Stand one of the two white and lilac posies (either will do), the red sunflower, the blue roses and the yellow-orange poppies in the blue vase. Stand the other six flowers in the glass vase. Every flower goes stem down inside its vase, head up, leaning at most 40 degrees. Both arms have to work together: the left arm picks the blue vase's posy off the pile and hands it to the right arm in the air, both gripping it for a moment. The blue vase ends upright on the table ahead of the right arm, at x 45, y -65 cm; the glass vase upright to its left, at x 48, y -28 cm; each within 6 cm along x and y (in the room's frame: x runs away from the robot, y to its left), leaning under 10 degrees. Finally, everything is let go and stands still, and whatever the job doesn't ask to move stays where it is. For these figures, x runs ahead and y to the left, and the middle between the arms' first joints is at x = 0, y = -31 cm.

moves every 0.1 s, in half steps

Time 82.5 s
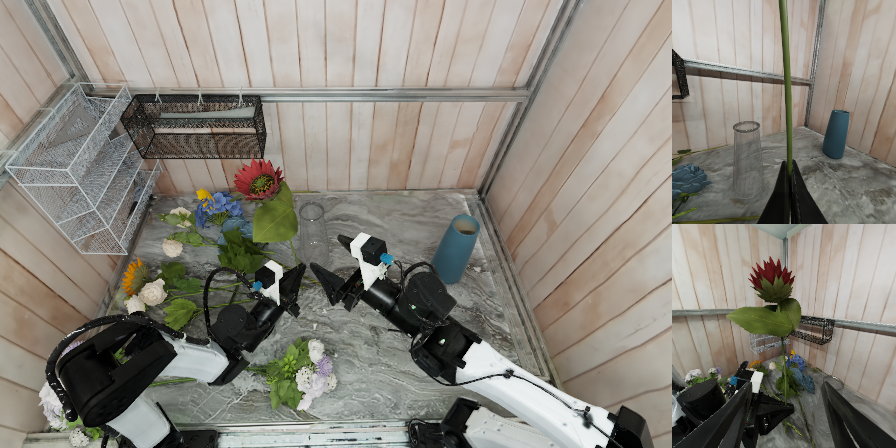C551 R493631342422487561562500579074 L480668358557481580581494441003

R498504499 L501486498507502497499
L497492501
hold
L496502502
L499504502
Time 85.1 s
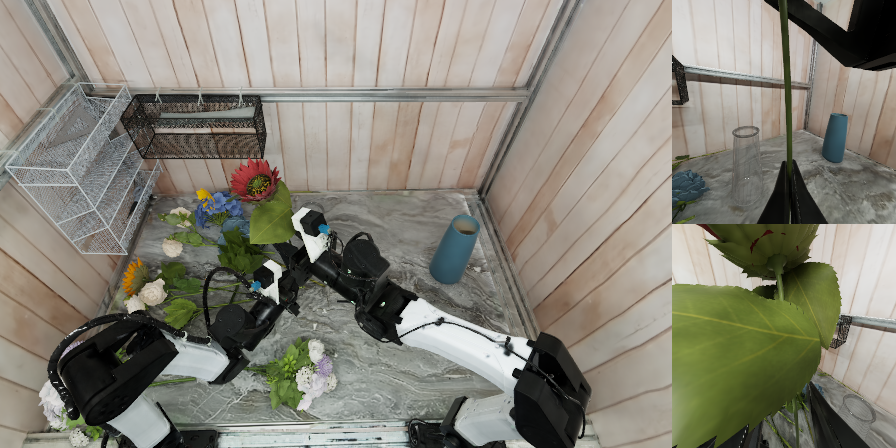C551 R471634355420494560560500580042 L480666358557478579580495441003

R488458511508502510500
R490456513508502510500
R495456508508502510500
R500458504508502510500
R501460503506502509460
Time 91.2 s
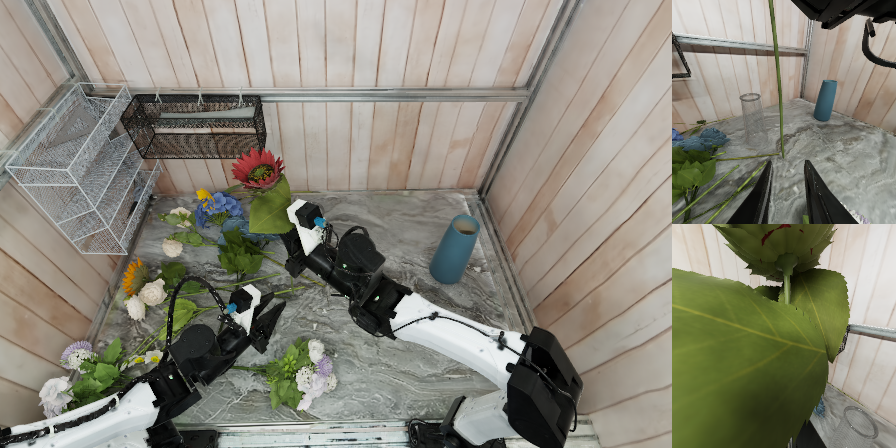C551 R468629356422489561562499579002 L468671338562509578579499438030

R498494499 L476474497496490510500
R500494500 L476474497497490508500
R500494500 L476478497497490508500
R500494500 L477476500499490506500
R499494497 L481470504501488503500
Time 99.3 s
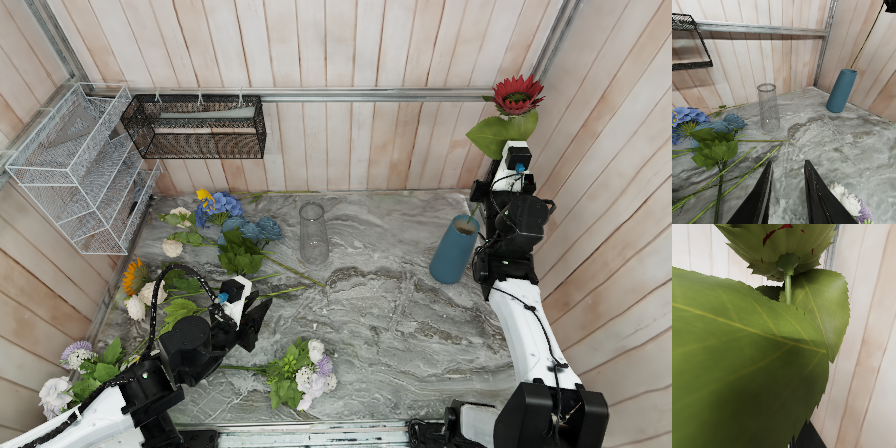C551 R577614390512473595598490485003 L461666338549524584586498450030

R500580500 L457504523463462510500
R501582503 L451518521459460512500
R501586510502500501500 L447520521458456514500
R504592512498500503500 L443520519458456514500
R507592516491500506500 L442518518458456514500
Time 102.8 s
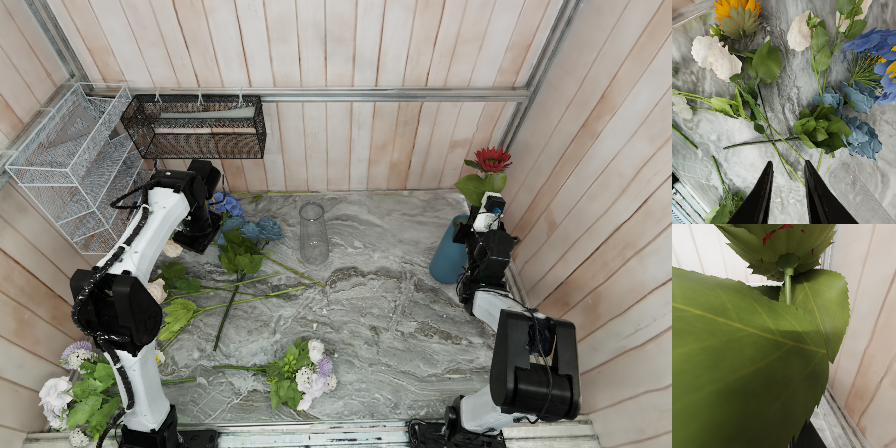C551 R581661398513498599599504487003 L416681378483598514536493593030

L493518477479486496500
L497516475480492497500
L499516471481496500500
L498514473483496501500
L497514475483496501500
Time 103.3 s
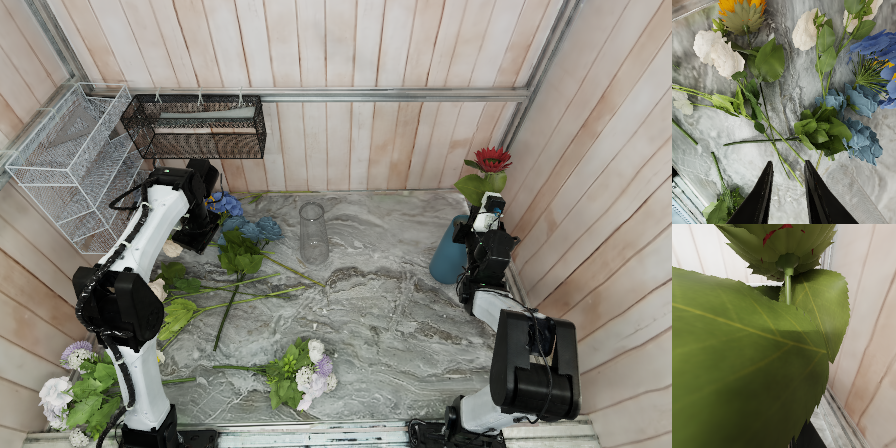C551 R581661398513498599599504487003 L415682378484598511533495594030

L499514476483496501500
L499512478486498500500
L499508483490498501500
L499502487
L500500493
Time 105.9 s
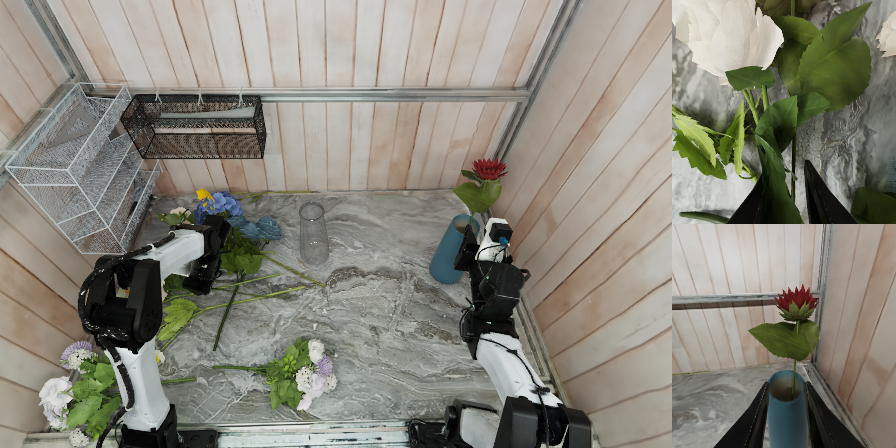C551 R576656376508495600600504492039 L404719369463593504514502599030

R432528465494462499510 L470546510503502507500
R417532479494452499507 L479530511502504508500
R408534489492446497511 L489510510503504507500
R403530489495444497508 L491502506503504507500
R399528489497442498511 L491502504500504507500
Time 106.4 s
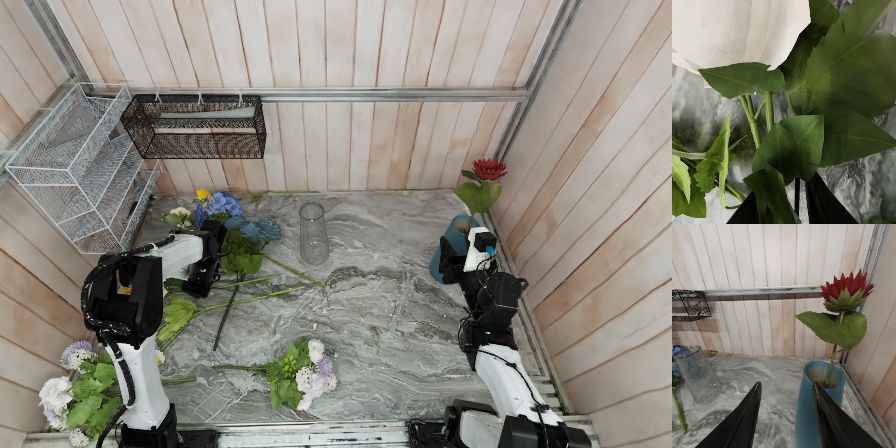C551 R562661373481499598598503519056 L402723370463593504514501599030

R398528486498440496507 L491502504500504507500
R398518486502440497510 L492502502500504507500
R400512482505440496507 L493504500
R400506482507440497507 L497504498
R403502482508440495500
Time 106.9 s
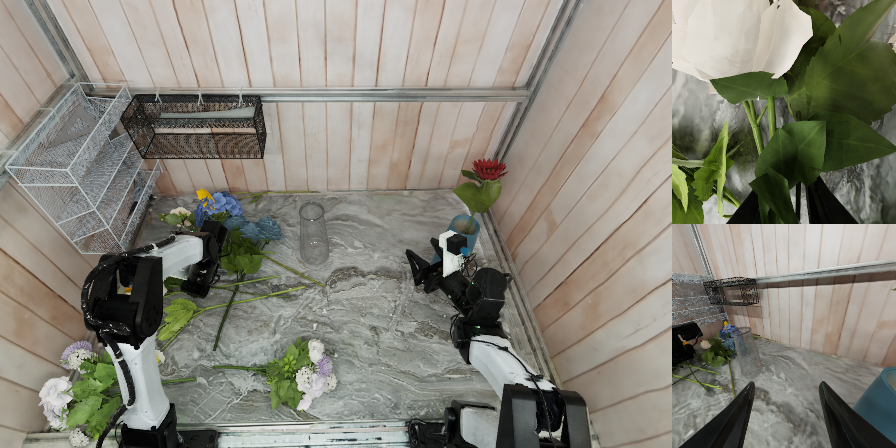C551 R544668371447503585585506553069 L400723370460591505515501599030

R409494483509444496500
R420486485513452499500
R433484486513460499500
R457484490513472499500
R465482492510476499500
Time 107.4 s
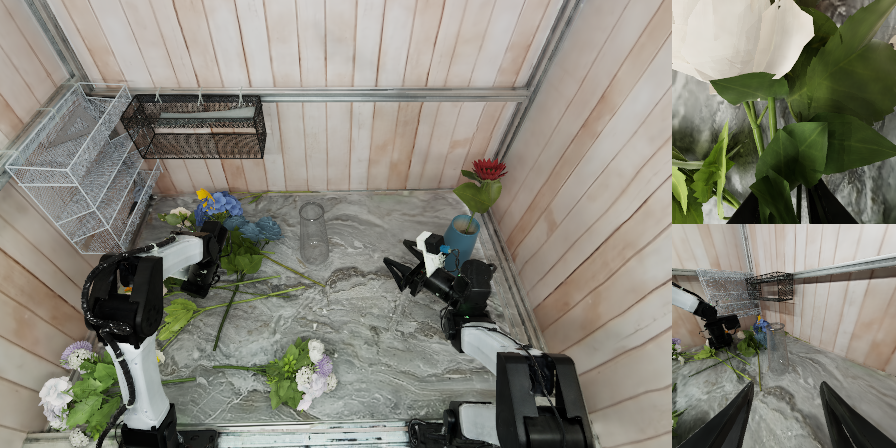C551 R531670369427503568568505573070 L400723370459591505515501599030

R468484494510480499500
R468488494507480500500
R473494495506482499500
R476494497506484499500
R476492497506484499500
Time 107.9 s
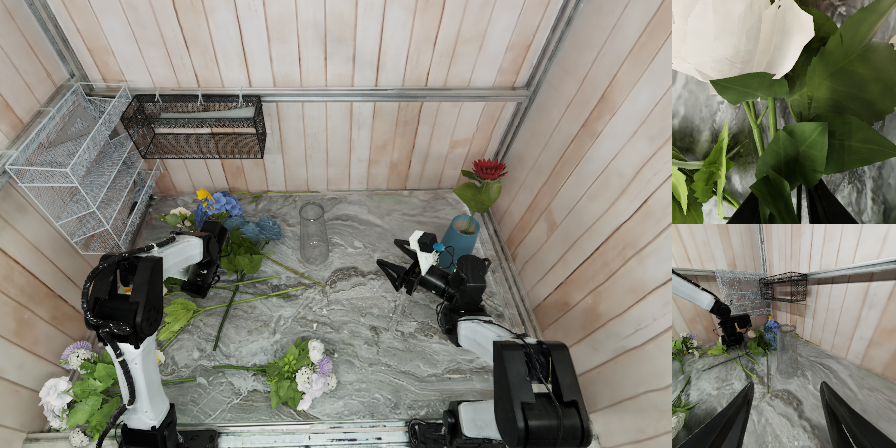C551 R526669369420502560560504580070 L400723370459591505515501599030

R476492497506486499500
R479494496506486499500
R485494498504490500500
R491494499504494500500
R494492499
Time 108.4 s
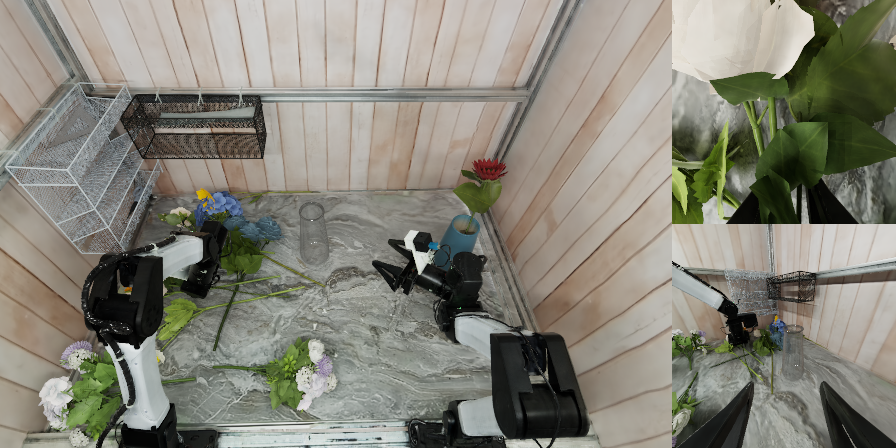C551 R524670368417502556556503583070 L400724370459591505515501599030

R496492500
R496492500
R496494500
R497494501
hold
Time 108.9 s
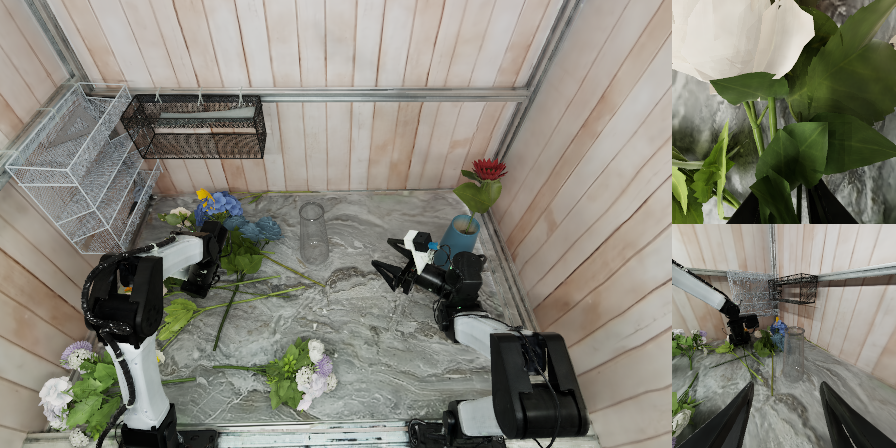C551 R523669368416501555555501584070 L400724370459591505515501599030

hold
hold
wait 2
L507480500
L513462499
L499458513501500498495
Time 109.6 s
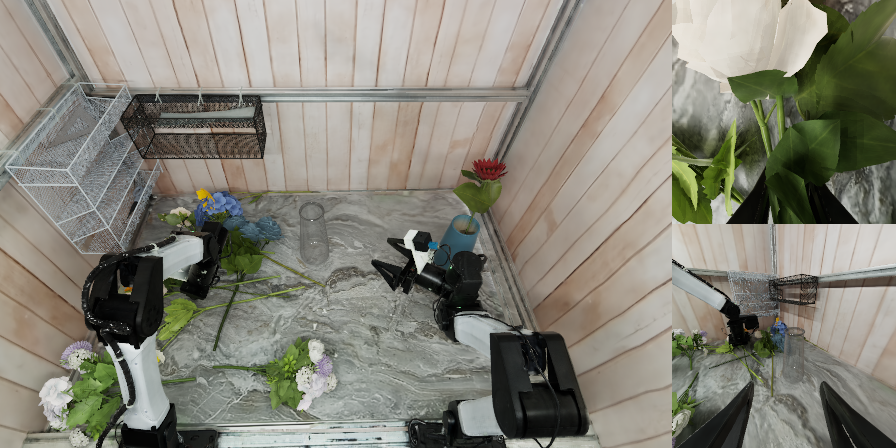C551 R523668368416501555555501584070 L400723369459591503516504599029

L485454531506500499495
L482460536508500498494
L484472525506500499494
L489482514503500499494
L491496511501500498494
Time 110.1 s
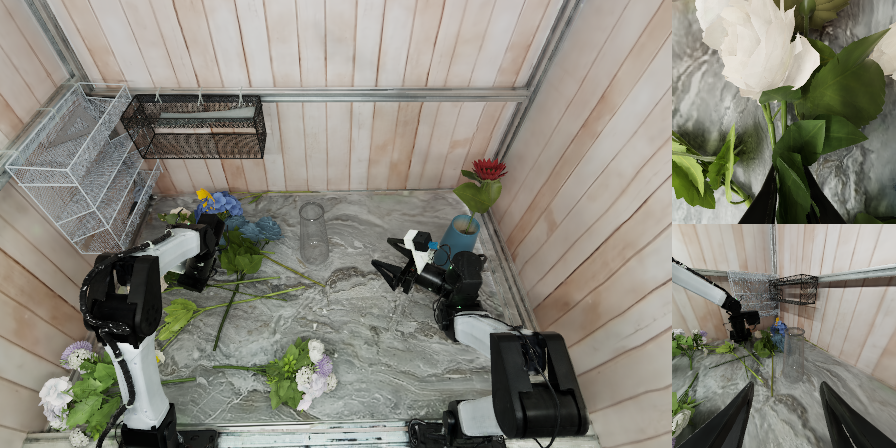C551 R523668368416501555555501584070 L399719372459591504516503599019

L490504513503500499495
L486510515
L488508516
L488510516
L489512514
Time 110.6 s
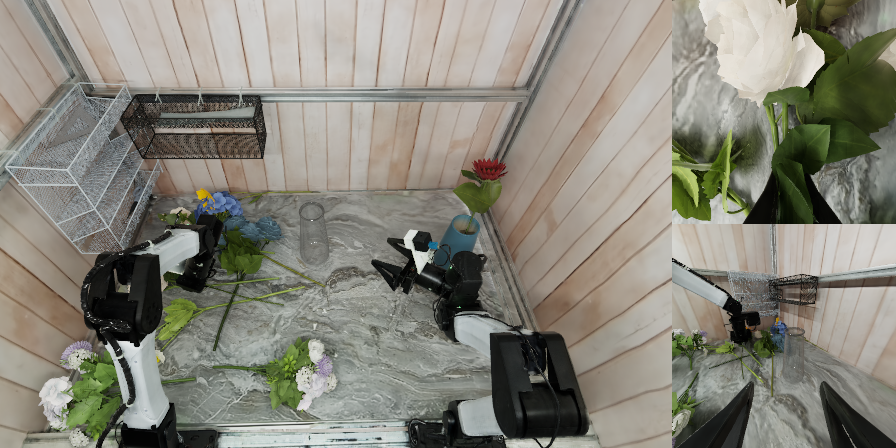C551 R523668368416501555555501584070 L398721372459591503515503599015

L489516514
L487518513
L488516511
L491508511
L494504510
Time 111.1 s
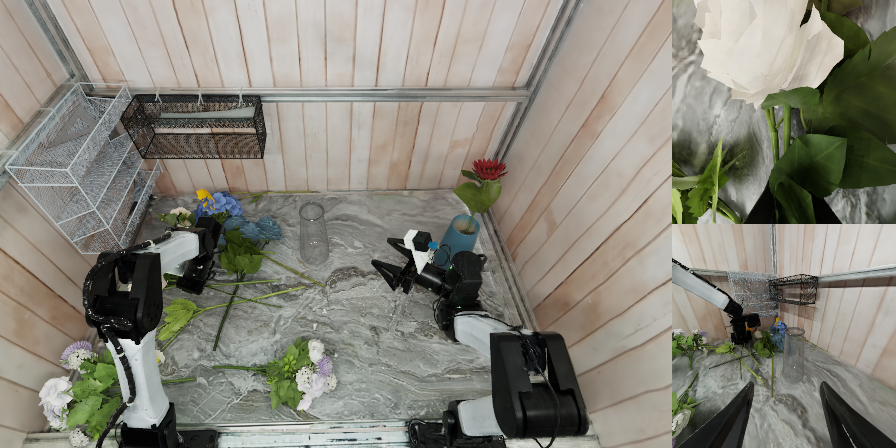C551 R523668368416501555555501584070 L397723372459591503515503599015

L494500510
L494500510
L494500510
L494500510
L495500508
L499500506
hold
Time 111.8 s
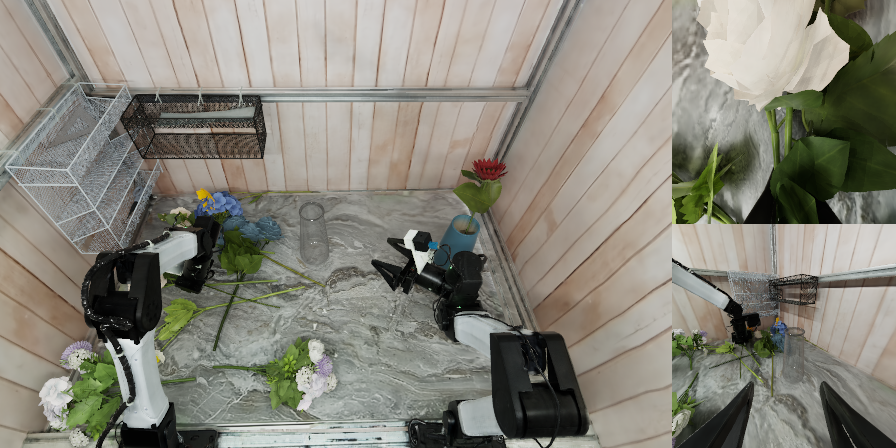C551 R523668368416501555555501584070 L396723374459591505515502599015

hold
hold
hold
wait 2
L500500500499500497511
L500500500498500499511
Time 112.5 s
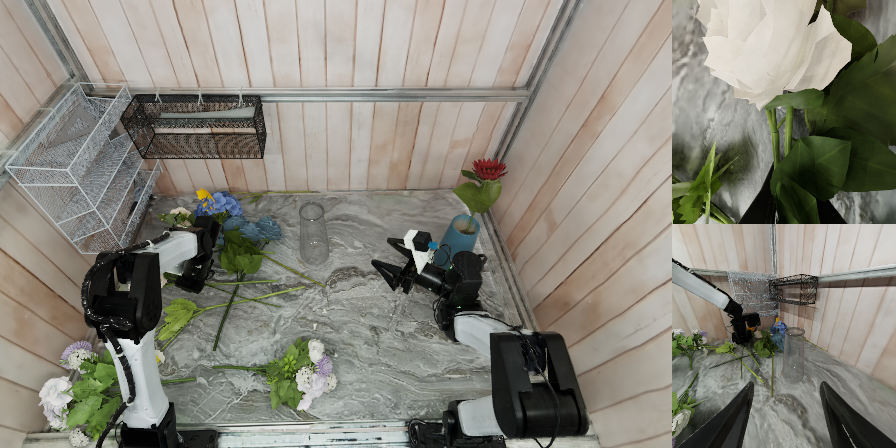C551 R523668368416501555555501584070 L396723374460591505516501599020

L500500500500500500506
hold
hold
hold
L515472498
L532446494
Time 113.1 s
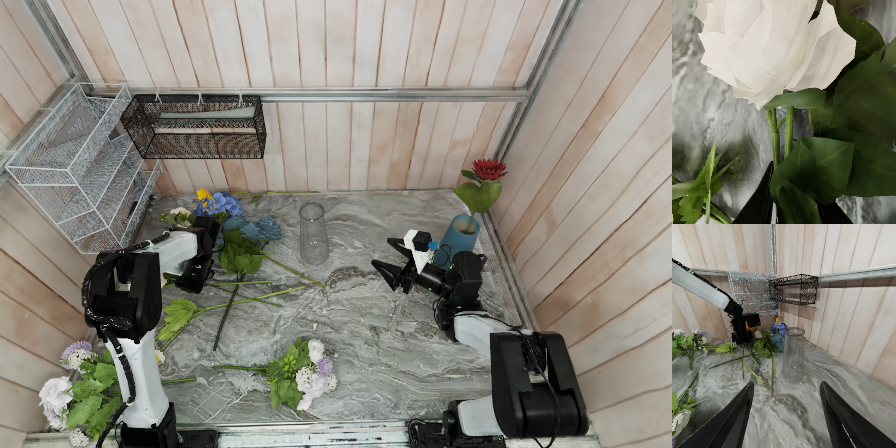C551 R523668368416501555555501584070 L396723373460592504515502599025

L546420494
L554400496
L555386494506498499500
L551382487504496500500
L534410483504494500500
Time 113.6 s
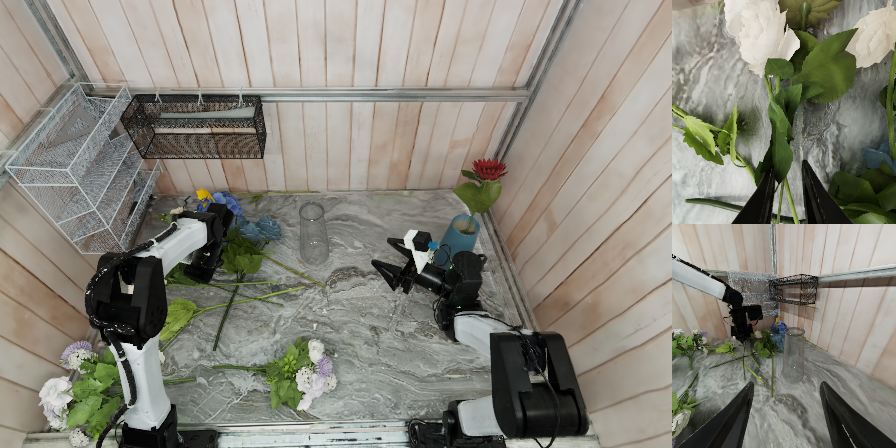C551 R523668368416501555555501584070 L405712374460592505517502598025

L519440481
L504464482
L500470488
L501470494
L502470497
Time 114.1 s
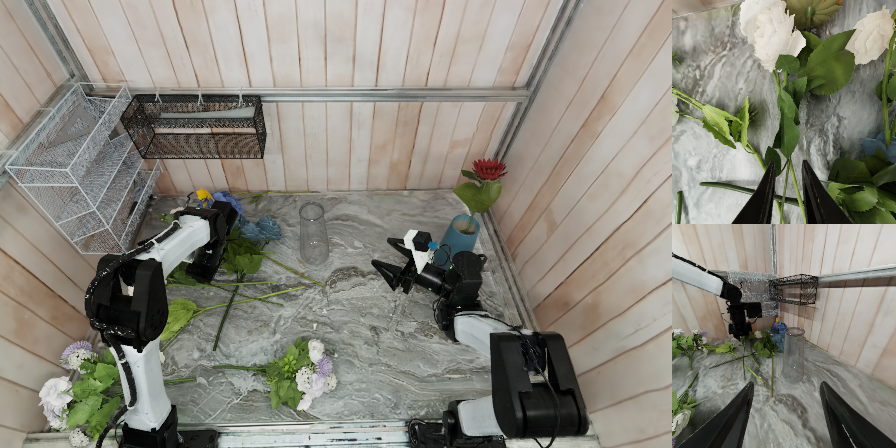C551 R523668368416501555555501584070 L408707372460592503516504599025

L501472498
L502478501
L501488503
L500496504
hold
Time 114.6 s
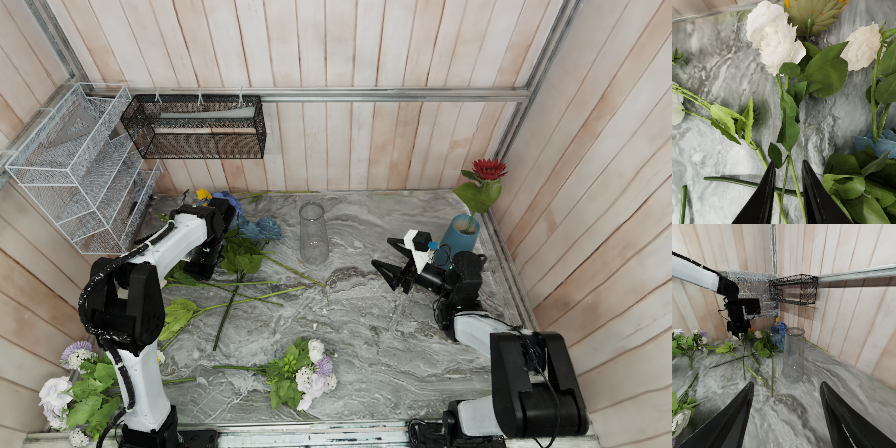C551 R523668368416501555555501584070 L408704372460592505515501599025

hold
hold
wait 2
L479512515483508504500
L459522528470514507500
L442536537456518510500
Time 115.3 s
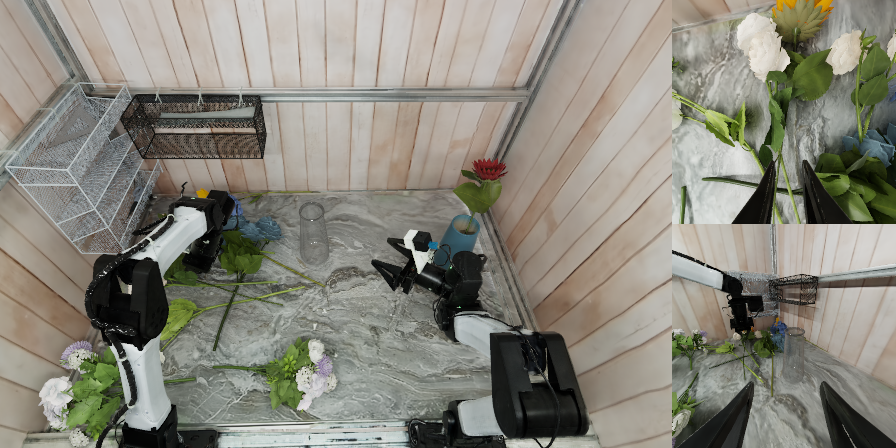C551 R523668368416501555555501584070 L407702376460592505517502599025

L427554525442520513500
L432562503445520513500
L441558489453520511500
L453556473465514507500
L463552477476510504500
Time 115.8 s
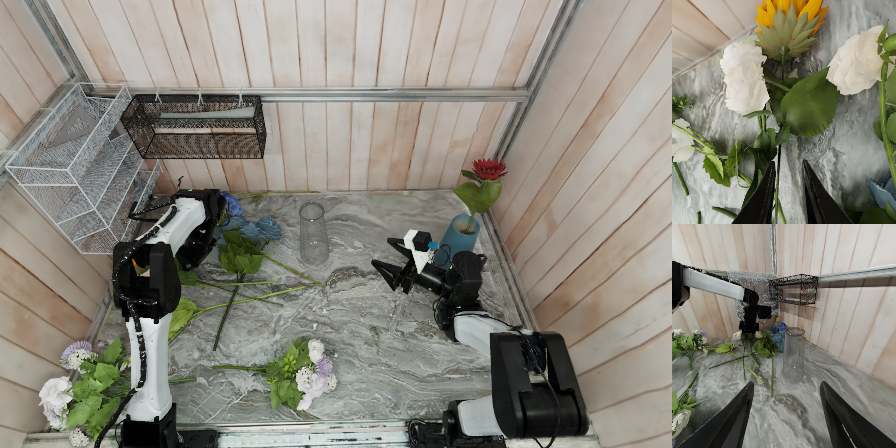C551 R523668368416501555555501584070 L396710381455588488525526593025

L469554481483506504500
L478552482486504503500
L481550486489504503500
L481548488492502502500
L480548487492502502500
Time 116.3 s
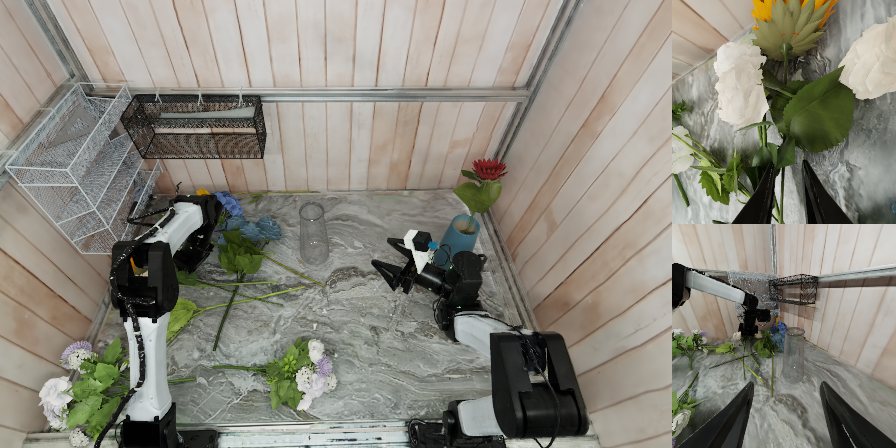C551 R523668368416501555555501584070 L393715380454588486526529592025

L479544489492502502500
L480542490492502502500
L481542488492502502500
L482544487492500502500
L483540485492500502500
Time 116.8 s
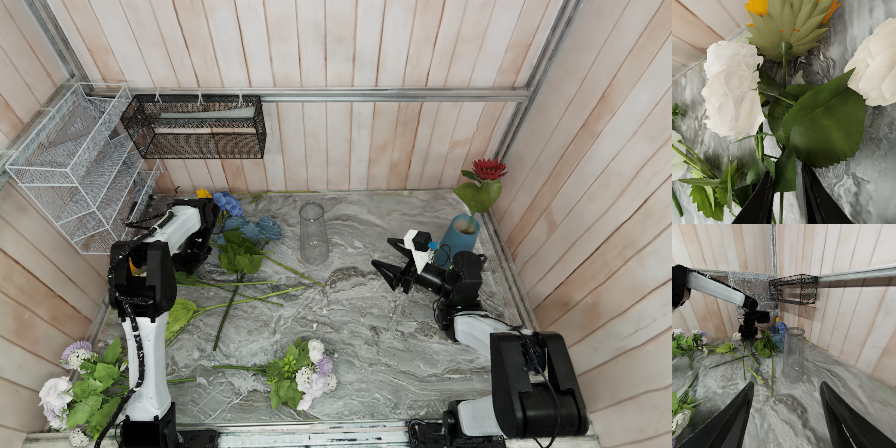C551 R523668368416501555555501584070 L391717379454588486527528592025

L487534487492500502500
L490532486492500502500
L490530486492502502500
L490528486491502504500
L491528485491502504500
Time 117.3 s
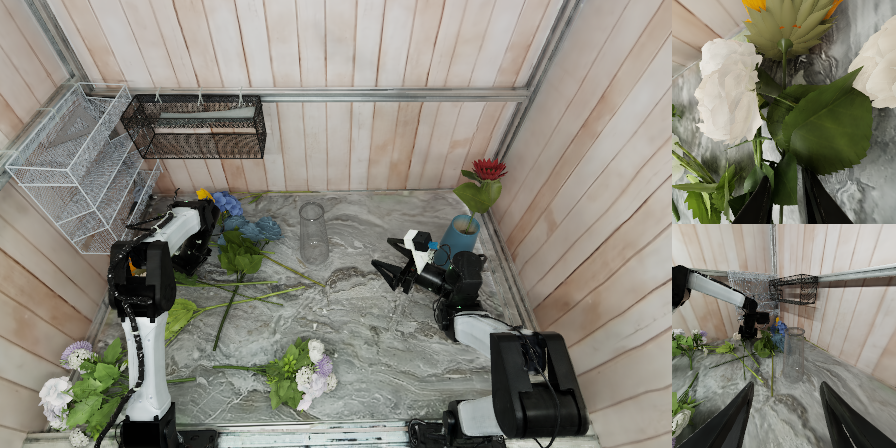C551 R523668368416501555555501584070 L391719379454588486527529592025

L490524489492500502500
L494520491493500500500
L495514492
L499504497
hold
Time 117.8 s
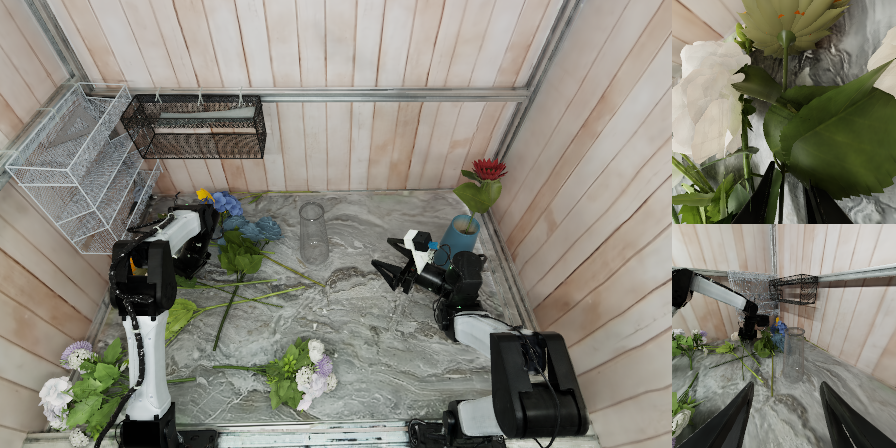C551 R523668368416501555555501584070 L389722378453587483527532591025

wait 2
L500500500
L498504499
L498504499500500500475
L500502500500500500475
L500502500500500500492
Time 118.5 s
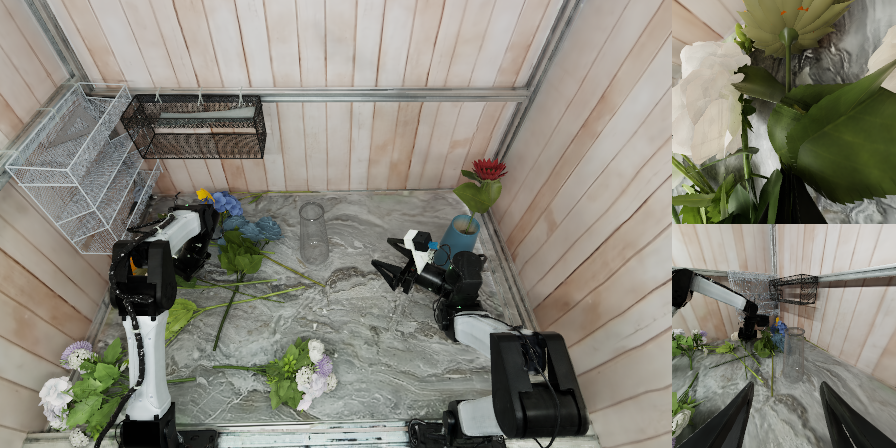C551 R523668368416501555555501584070 L389722378453587483527532591002

hold
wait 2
L521484508
L541466514
L550440515
L551420508
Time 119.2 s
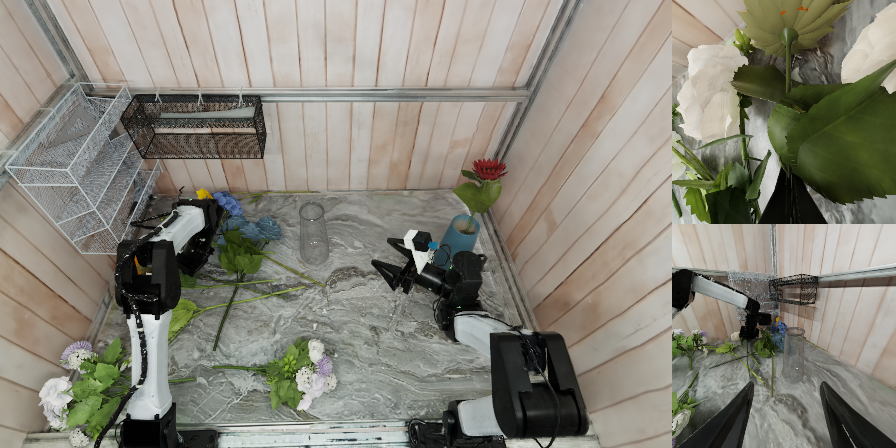C551 R523668368416501555555501584070 L393718381453587485527531591002

L545408493
L533404481
L532404468499496497499
L535404458504496498499
L541400450510496495499
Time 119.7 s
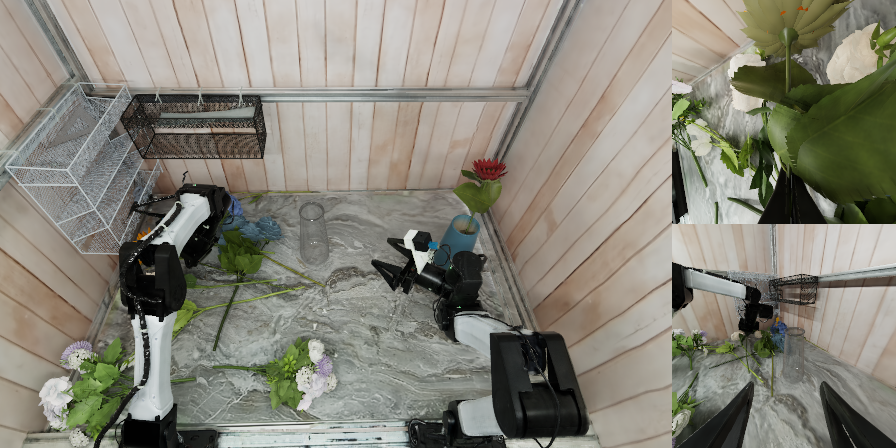C551 R523668368416501555555501584070 L398705379452586484527532591002

L549388448518496494499
L539408461518496494499
L526438474513496494499
L514468481506496494499
L510482485501496494499
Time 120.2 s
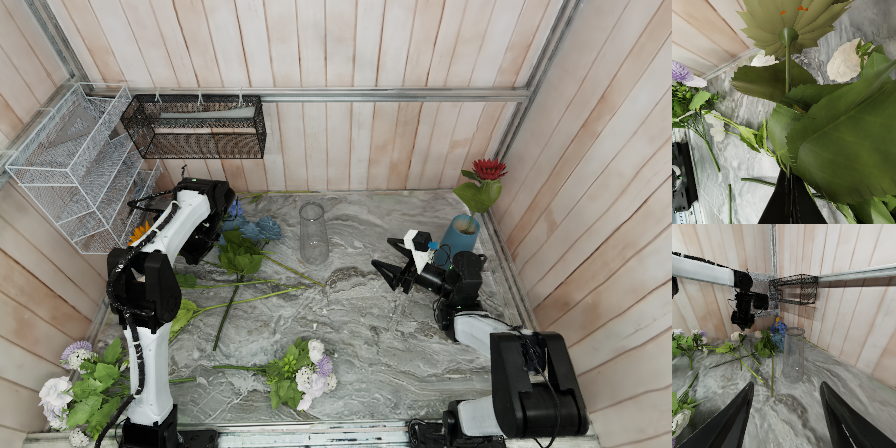C551 R523668368416501555555501584070 L403695375452587490527526593002

L510480487503498495499
L511478490504498493499
L511478490504498493499
L508478491503498495499
L506484494
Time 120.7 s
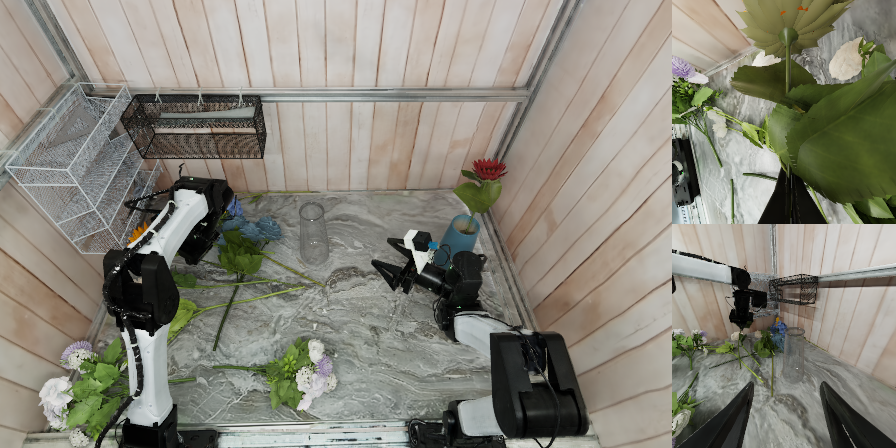C551 R523668368416501555555501584070 L404693374454588490527524593002

L504494498
hold
L500500504
L500500504
L500500504
L500500504
L500500504
L500502504
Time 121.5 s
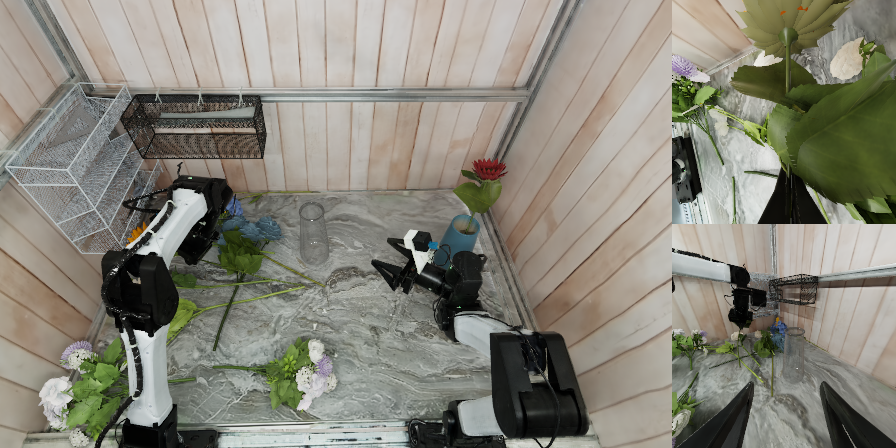C551 R523668368416501555555501584070 L404692373455589490526524593002

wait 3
L510458504511512505499
L519412507522522509499
L527370510535530512499
L526340511544536516499
L521334511545536519499
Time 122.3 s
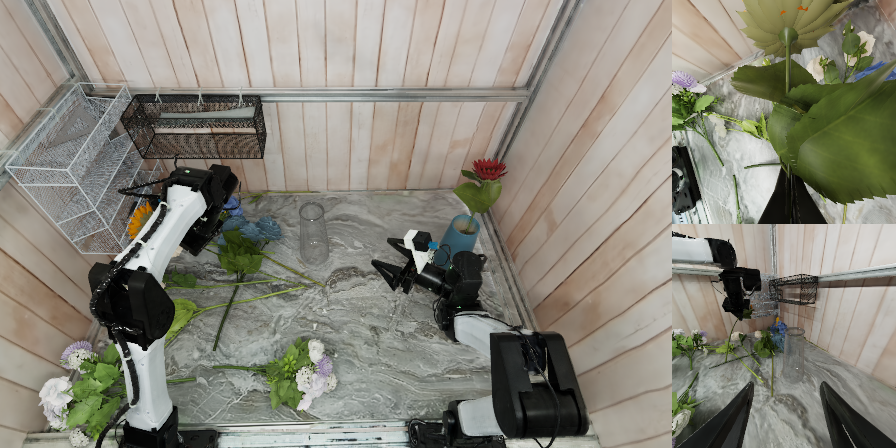C551 R523668368416501555555501584070 L410678375453588508537512592002

L518344513541534521499
L521356520539534524499
L523364524536534525499
L525364525538534526499
L525358528542532524499
